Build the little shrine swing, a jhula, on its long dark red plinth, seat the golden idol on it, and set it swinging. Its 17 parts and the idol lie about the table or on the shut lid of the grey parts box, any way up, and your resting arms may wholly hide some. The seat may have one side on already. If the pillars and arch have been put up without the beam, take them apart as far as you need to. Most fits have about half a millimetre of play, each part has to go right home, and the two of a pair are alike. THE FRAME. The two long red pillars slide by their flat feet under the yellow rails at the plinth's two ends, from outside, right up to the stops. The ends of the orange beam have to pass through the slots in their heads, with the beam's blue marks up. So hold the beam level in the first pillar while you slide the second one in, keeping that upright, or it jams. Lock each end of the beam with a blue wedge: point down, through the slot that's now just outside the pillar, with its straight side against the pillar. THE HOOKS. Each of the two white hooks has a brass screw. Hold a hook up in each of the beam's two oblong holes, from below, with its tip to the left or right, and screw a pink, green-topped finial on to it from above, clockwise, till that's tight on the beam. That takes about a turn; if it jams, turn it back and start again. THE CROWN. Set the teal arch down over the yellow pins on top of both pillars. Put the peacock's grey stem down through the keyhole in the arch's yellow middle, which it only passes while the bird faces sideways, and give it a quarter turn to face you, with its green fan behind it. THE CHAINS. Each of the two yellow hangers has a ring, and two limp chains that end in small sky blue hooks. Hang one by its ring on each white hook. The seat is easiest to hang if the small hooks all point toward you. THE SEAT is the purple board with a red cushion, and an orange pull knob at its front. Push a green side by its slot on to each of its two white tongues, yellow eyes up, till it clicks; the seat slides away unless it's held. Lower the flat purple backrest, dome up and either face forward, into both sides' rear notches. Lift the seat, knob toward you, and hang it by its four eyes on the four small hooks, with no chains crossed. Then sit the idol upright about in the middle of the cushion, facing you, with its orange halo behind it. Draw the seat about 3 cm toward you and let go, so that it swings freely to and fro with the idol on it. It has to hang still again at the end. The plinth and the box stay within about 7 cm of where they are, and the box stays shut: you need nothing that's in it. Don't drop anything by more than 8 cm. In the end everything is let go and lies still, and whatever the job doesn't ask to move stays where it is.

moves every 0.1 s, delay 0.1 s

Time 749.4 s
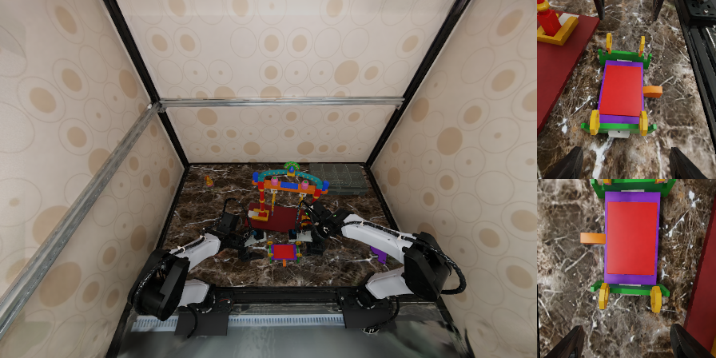C551 R538704325463593497499503600068 L494705325582558500503495400068

R493482505503499505500 L502489506505501497500
R493482505503499505500 L502489506505501497500
R493482505503499505500 L502489506505501497500
R493482504503499505500 L501490506504501497500
R493482504503499505500 L501492505503501498500
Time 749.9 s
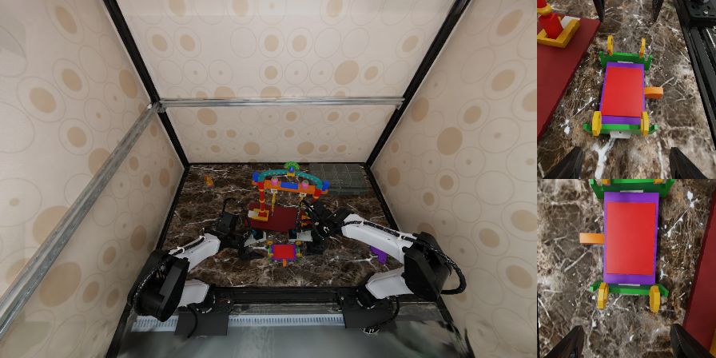C551 R537703326463593498499502600068 L494704326582557501502498400068

R495485503502499505500 L501495503
R497491500500499503500
R499497498
hold
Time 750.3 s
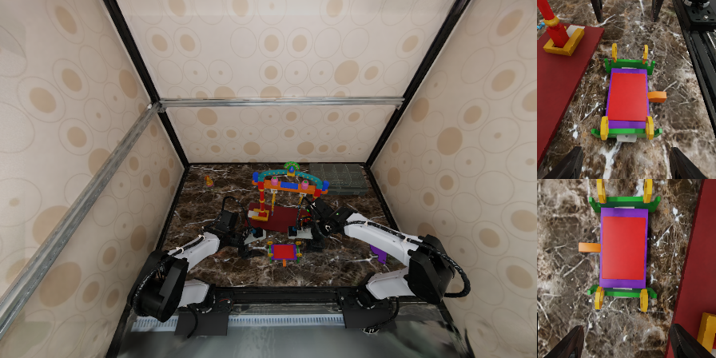C551 R536699327459591500499500600068 L495702327583556501501500400068

hold
hold
hold
hold
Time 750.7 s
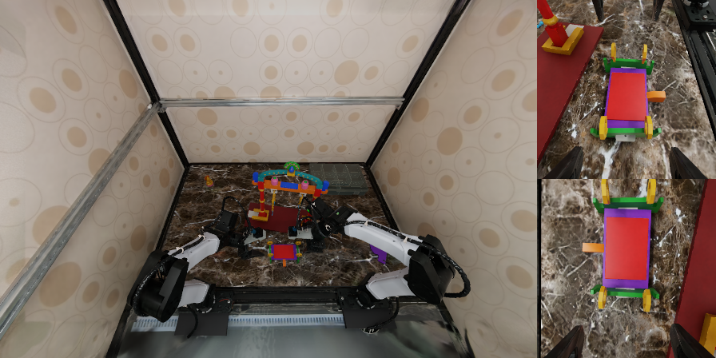C551 R536699326459591499498501600068 L494703326583556501501499400068

R515509497497508496500
R530516492494516492500
R550519488490529490500
R565519485487539489500
R572517486487545489500
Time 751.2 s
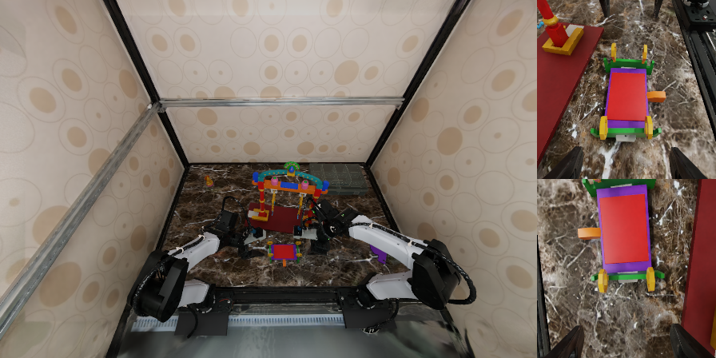C551 R550702325463593502526508596068 L494702326583556501501499400068

R573516485487547488500
R572517484486546488505
R571518483485546489505
R571518483485545489505
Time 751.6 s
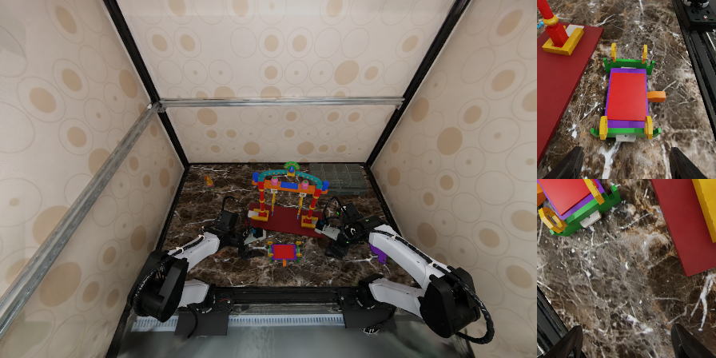C551 R569704323470595508564514575072 L494702326583556501501499400068

R570518482485545490500
R570514486486544490500
R570510491487544490500
R572511493488543490500
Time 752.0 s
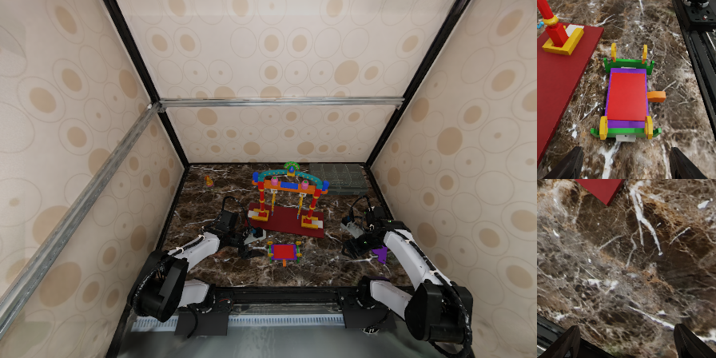C551 R594707322482598510595515526074 L494702326583556501501499400068

R574511496489544489500
R575512495489544489500
R574512493489544489500
R564511490488540493500
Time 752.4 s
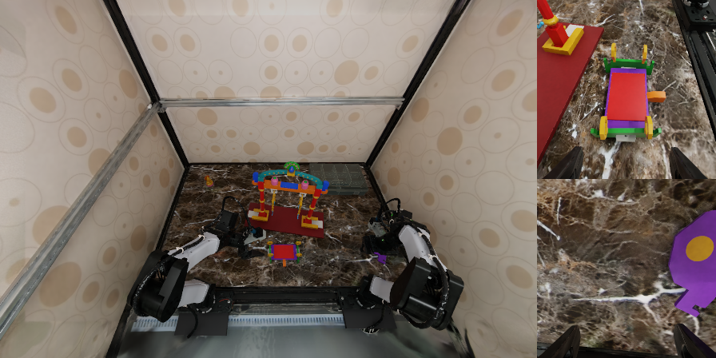C551 R614709321491599507598510484074 L494702326583556501501499400068

R553510488488537495500
R534506491491524497500
R519503493494514498500
R508501494496507498500
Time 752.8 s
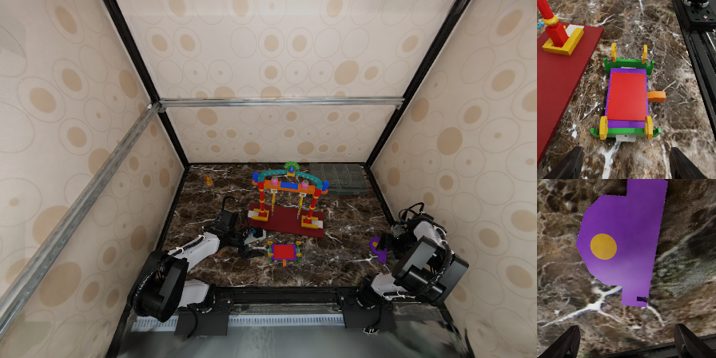C551 R627710320494600503589507455074 L494702326583556501501499400068

R504502494496504498500
R502503494496503499500
R502503494496502499500
R502503494496502499500
